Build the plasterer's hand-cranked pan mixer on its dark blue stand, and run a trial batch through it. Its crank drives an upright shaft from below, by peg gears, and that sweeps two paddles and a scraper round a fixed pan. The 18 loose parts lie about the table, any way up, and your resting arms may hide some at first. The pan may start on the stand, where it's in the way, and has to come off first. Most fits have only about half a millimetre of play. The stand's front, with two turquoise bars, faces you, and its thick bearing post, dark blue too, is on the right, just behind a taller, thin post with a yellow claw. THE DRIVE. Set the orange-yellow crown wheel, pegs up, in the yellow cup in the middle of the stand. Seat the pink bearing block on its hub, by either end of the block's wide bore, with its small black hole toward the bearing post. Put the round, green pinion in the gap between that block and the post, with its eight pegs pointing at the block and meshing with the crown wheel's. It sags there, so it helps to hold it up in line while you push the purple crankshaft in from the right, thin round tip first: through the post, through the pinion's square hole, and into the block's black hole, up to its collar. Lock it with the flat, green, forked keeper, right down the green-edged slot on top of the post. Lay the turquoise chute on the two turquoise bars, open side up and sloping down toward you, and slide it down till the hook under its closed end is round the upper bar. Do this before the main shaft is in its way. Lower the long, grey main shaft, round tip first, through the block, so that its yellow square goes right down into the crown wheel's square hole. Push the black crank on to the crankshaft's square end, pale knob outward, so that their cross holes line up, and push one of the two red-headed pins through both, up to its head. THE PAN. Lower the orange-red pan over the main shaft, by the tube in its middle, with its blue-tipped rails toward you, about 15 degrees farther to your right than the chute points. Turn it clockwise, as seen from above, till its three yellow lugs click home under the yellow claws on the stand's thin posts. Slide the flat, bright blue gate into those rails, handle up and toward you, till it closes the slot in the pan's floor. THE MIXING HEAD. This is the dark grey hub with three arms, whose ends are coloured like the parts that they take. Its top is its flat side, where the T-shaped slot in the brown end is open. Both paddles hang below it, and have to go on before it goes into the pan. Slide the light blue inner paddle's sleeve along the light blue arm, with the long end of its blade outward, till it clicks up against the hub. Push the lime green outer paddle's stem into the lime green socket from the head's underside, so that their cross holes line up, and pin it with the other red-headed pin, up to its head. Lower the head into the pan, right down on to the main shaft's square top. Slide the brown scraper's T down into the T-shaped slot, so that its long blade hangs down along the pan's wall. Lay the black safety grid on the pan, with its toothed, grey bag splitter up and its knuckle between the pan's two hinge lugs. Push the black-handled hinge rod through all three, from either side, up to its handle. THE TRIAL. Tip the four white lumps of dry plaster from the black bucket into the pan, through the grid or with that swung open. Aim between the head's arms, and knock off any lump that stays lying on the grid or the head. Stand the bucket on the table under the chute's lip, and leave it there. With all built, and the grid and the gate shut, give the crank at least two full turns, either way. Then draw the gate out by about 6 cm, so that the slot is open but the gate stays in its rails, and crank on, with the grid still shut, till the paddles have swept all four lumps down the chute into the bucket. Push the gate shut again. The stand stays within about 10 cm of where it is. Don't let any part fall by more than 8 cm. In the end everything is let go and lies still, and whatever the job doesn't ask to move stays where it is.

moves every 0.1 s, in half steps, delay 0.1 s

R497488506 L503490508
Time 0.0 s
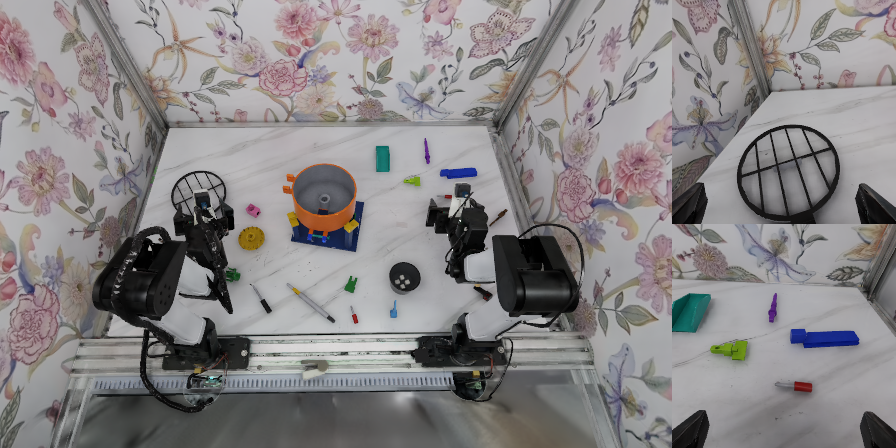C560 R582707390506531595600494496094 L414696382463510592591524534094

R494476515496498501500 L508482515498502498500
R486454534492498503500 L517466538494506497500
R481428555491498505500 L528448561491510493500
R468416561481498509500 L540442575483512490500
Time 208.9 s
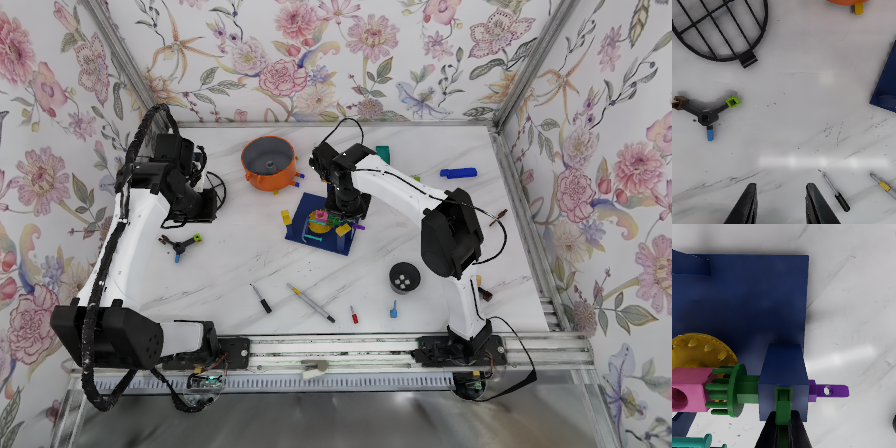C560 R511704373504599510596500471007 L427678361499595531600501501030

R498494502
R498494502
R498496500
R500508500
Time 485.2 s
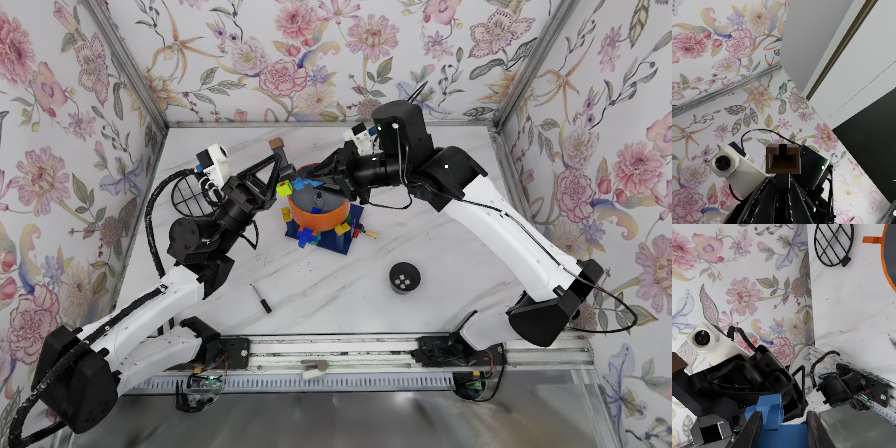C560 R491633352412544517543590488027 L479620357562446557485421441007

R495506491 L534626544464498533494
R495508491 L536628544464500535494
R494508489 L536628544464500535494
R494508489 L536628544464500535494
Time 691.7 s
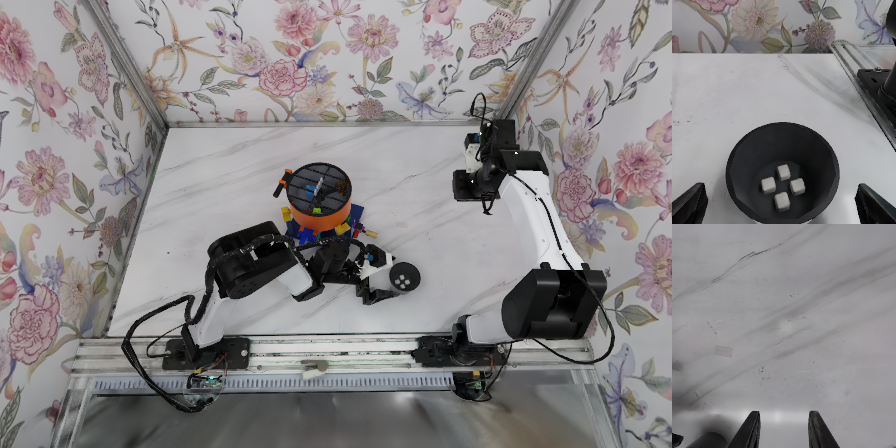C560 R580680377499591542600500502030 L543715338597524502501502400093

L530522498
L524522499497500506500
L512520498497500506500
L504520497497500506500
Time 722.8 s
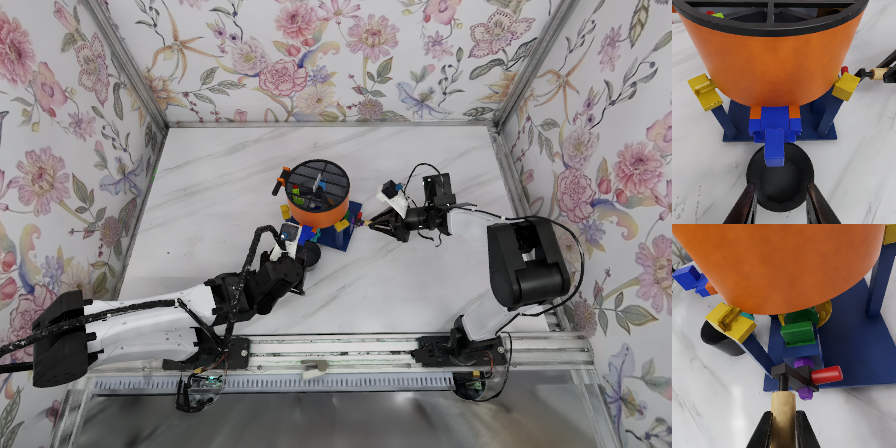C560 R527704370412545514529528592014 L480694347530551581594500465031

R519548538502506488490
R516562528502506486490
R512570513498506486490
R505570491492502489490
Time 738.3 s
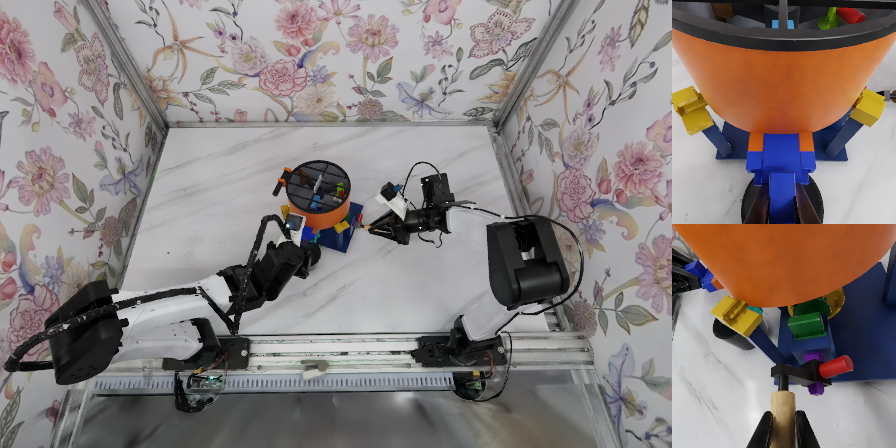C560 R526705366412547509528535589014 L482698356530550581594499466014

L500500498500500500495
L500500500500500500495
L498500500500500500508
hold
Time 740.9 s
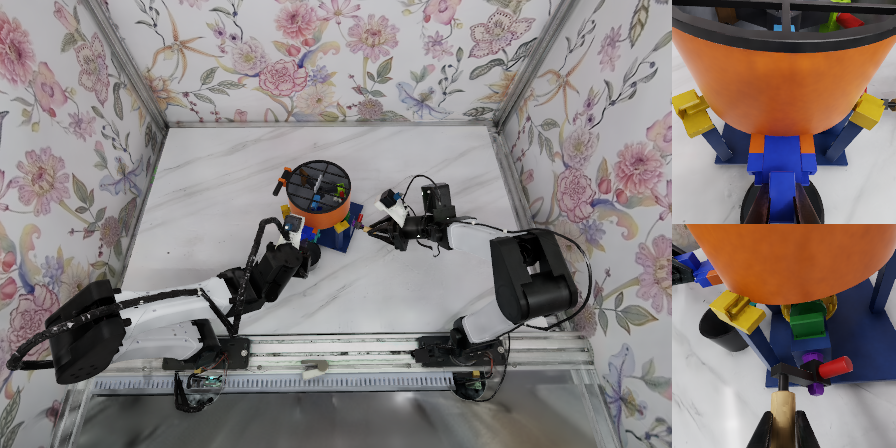C560 R526706365414547520533523591014 L483698356531547582594498465014

L500508500
L500508500
L500508500
R503500504496500499490 L498508500
R505496505494498497490 L498508498
R505494509494498497490 L499508496
R504492512494498499490 L497508496
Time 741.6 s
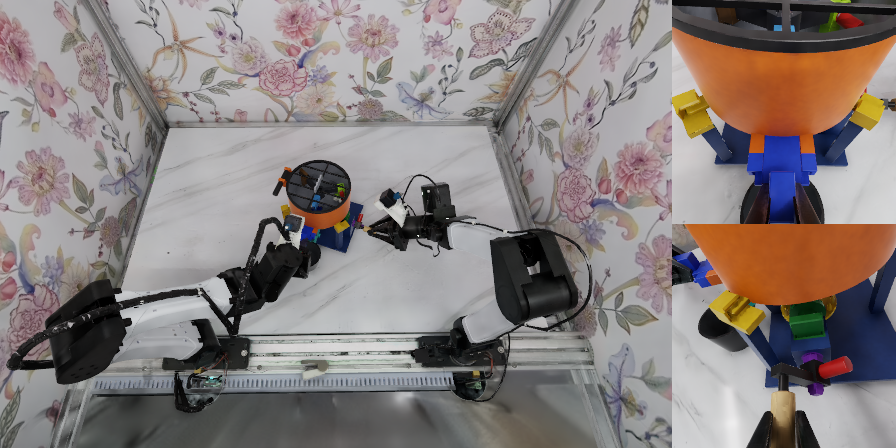C560 R526706366414548520534523591014 L483698356531547583594498466014

R506494513 L498508498
R508494517 L496510499
R508496515 L496510499
R508496517 L496510499
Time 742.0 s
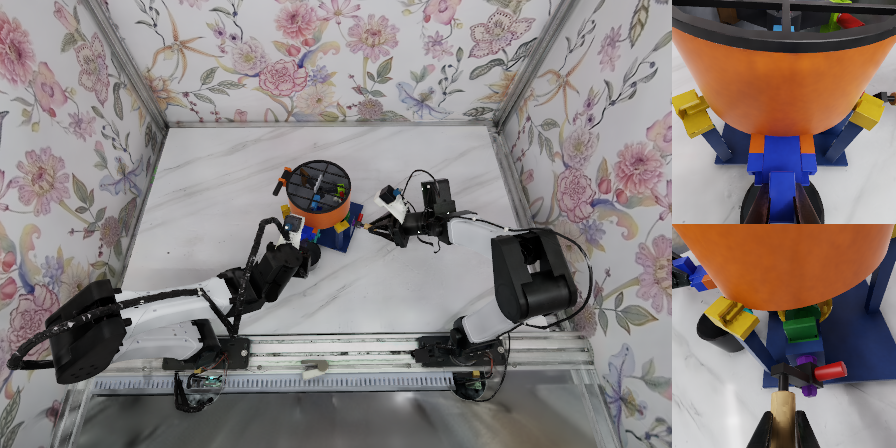C560 R526705367415549519534524591014 L483698356531547583594498466014

R508500515 L496508499
R506500511 L496510499
R506502511496496501490 L498508498
R505502509494494501490 L497510496
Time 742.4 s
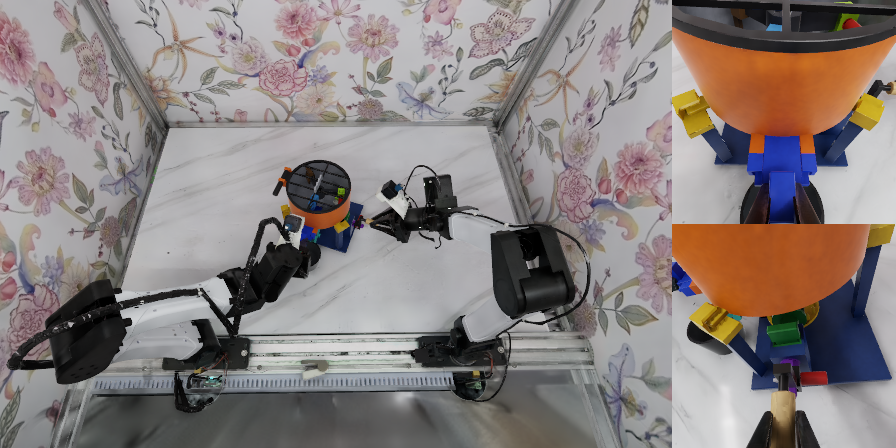C560 R527704370415549521536522591014 L483698356531547583594498466014

R503502506494494503490 L497510496
R503504504494494503490 L496508499
R502504502495494505490 L496508499
R502502502495494505490 L496508499
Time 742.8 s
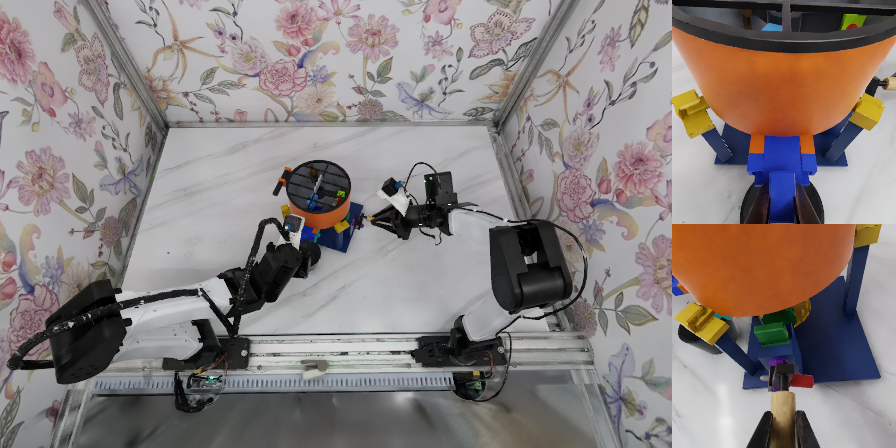C560 R528705373416550522536522591014 L483698356531547583594498466014

R502504502495494505490 L496508499
R501504504495492505490 L496508499
R500502500495492505490 L496508499
R500502500495492505490 L496508499
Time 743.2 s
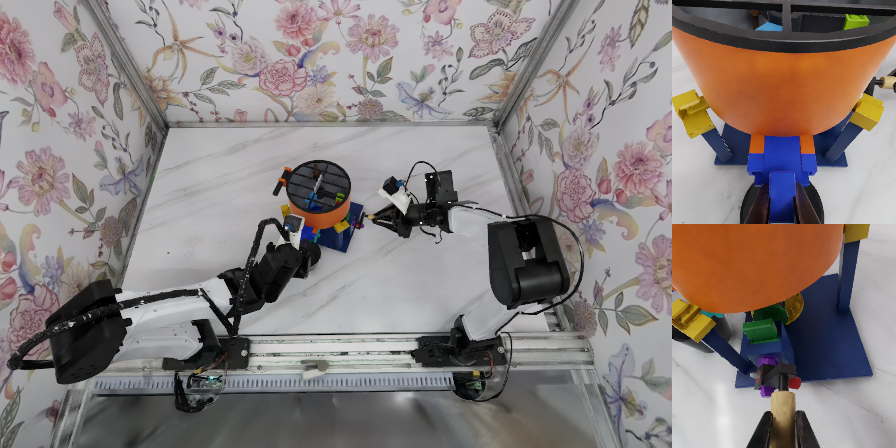C560 R529706375417551522537522590014 L483698356531546583594498466014

R498500500495492507490 L496508499
R498500500495492507490 L498508498
R498500498495492507490 L498508498
R497494494495492509490 L498508498
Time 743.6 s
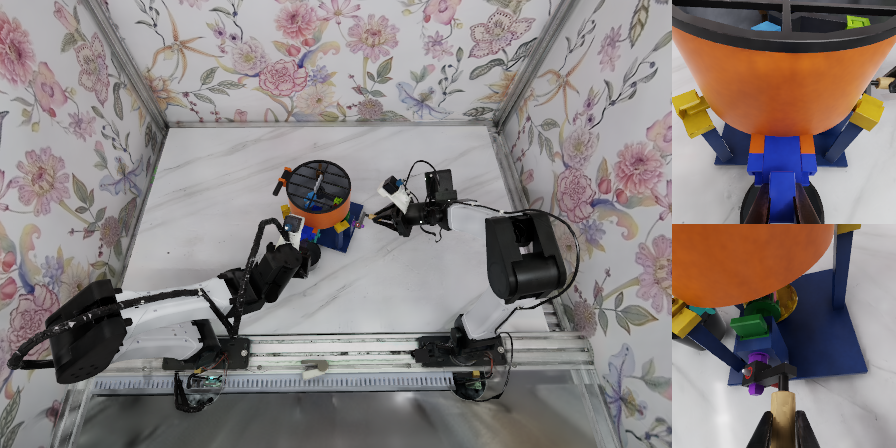C560 R530708376417552522537522590014 L483698356531546583594498466014

R495492495495492509490 L498508498
R495492495495492509490 L498508498
R495490495497492508490 L497508496
R495490493497492508490 L497508496
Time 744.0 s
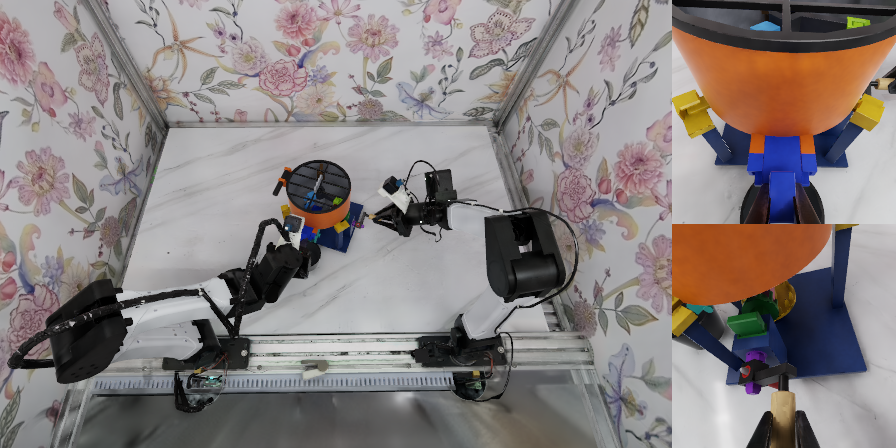C560 R530708376417552522537522590014 L483698356531546583594498466014

R495488493497492508490 L497508496
R495488493497494508490 L498508498
R495490493497494506490 L497508496
R495494495499496504490 L497508496
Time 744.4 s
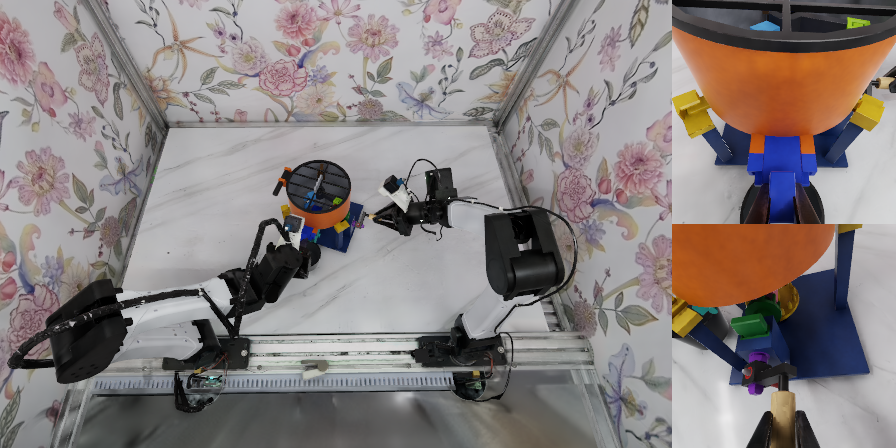C560 R530708376416551519535524591014 L483698356531546583594498466014

R496496497 L499508496
R497498496 L497508496
R498500498 L497508496
L498508498
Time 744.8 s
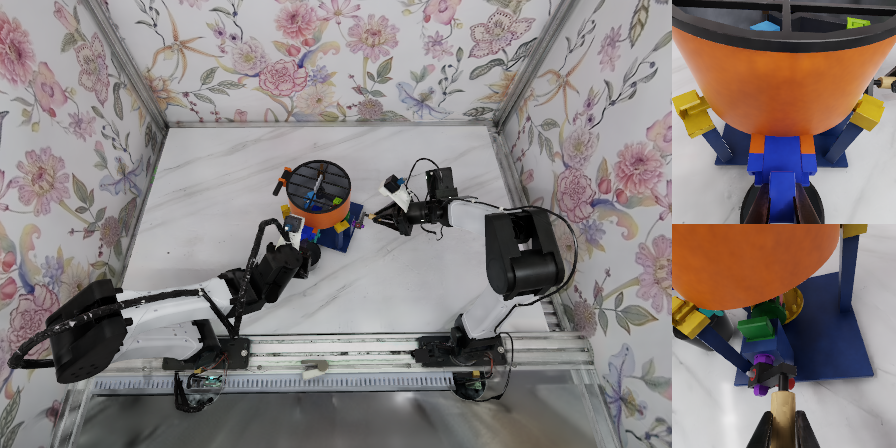C560 R530707375415549518534525591014 L483698356531546583594498466014

L497508496
L499508496
L499508496
L498508498
L498508498
L498506498
L499506496
L499506496
L499506496
L498506498
L498506498
L498506498
R500504502 L498506498
R501508504 L498506498
R503512508 L499506496
R503516510 L499506496
R503516510 L498506498
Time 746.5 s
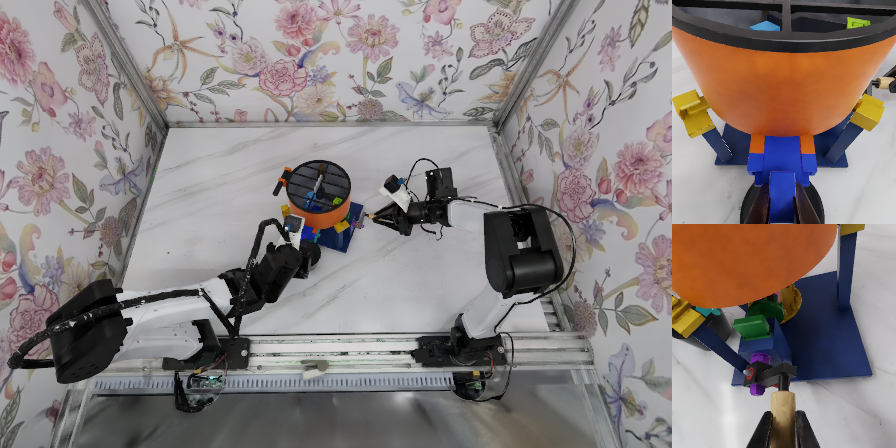C560 R530708376415549518534525591014 L483698356531546583594498466014

R501510506 L498506498
R500510502 L498506498
R500512502 L499506496
R501516504 L498506498
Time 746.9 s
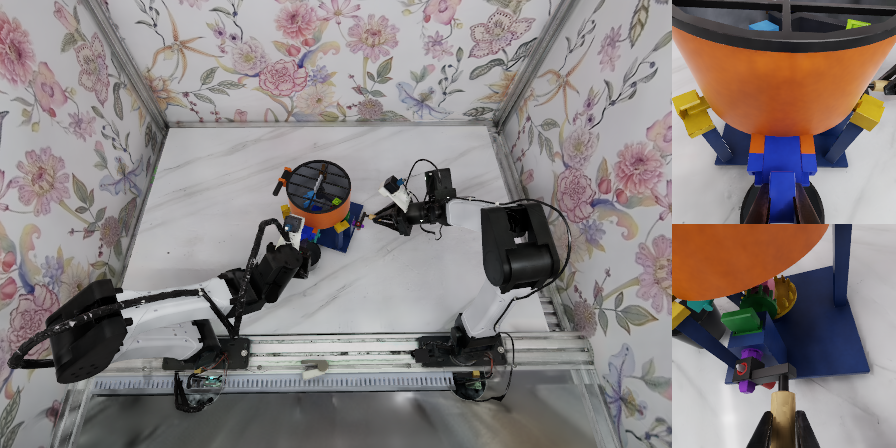C560 R530710377415550518534525591014 L483698356531546583594498466014

R501518504 L498506498
R500516500 L498506498
R498514498 L499506496
R497516496 L499506496
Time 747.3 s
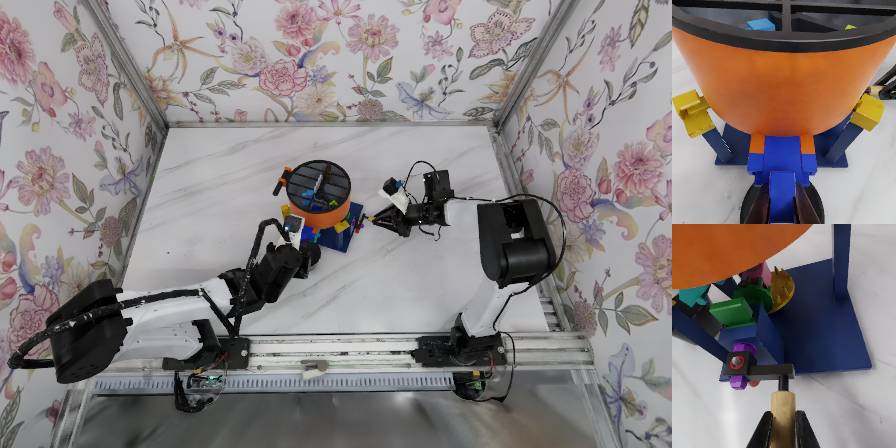C560 R530713377415550517534526590014 L483698356531546583594498466014

R497520496 L498506498
R497514496 L498506498
R497514496 L498506498
R499514496 L498506498
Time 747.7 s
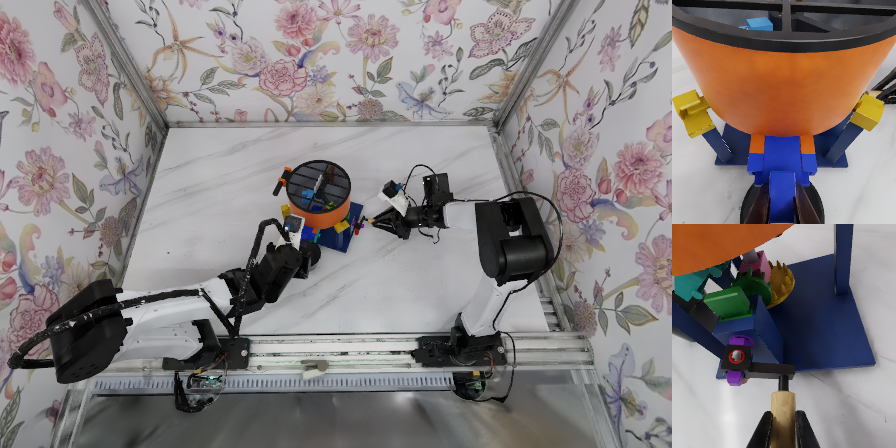C560 R530715377415550517533526591014 L483698356531546583594498466014

R497518492 L498506498
R497520490 L500506498
R495518491 L500506498
R494518489 L500506498
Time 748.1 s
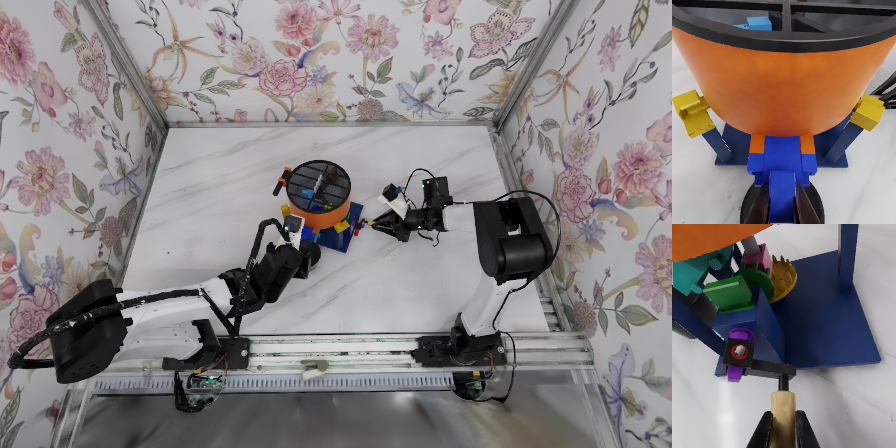C560 R530717376415549517533525591014 L483698356531546583594498466014

R494518487 L498506498
R494518487 L500506498
R494516485 L499506496
R494514485 L499506496
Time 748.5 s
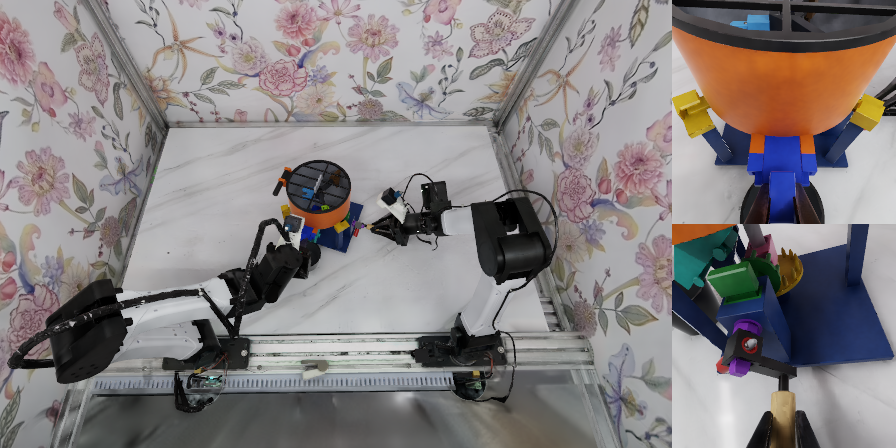C560 R529719374414549517533525591014 L483698356531546583594498466014

R494512485 L498506498
R494510487 L498506498
R494506487 L498506498
R496504484 L498506498
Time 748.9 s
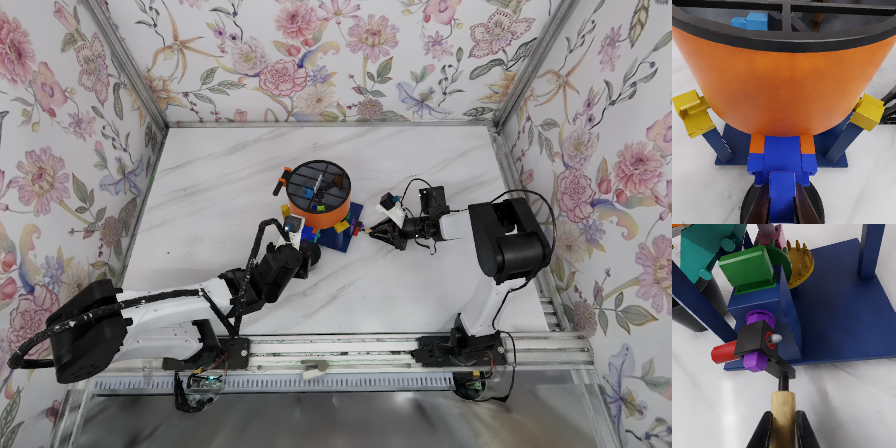C560 R528720371414548516532526591014 L483698356531546583594498466014

R496504482 L498506498
R496504482 L500506498
R496502484501504496490 L499506496
R496500484501504496490 L500506498
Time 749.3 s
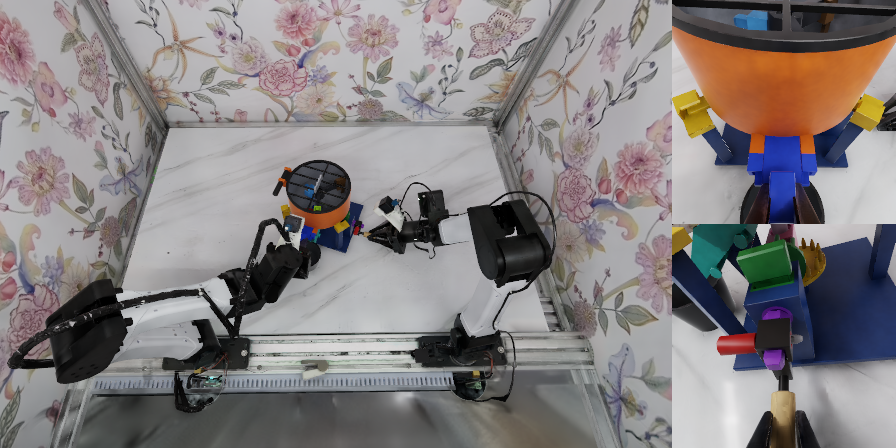C560 R527720369413547516531526591014 L483698356531546583594498466014

R496498482501504494490 L498506498
R496498482501504494490 L498506498
R496496482501506494490 L499506496
R498494484499506494490 L500506498
